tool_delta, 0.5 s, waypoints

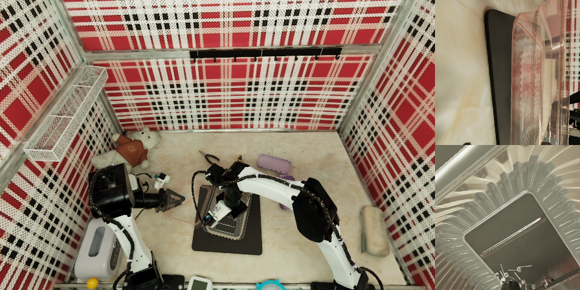R 23 835 382, -6 99 -10, -63 4 78, 0. L -176 850 452, 91 39 17, 41 -91 -11, 48. Camera 899, -2 75 66, 100 3 0

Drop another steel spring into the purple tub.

R477491445494502522499 L500500500500500500501
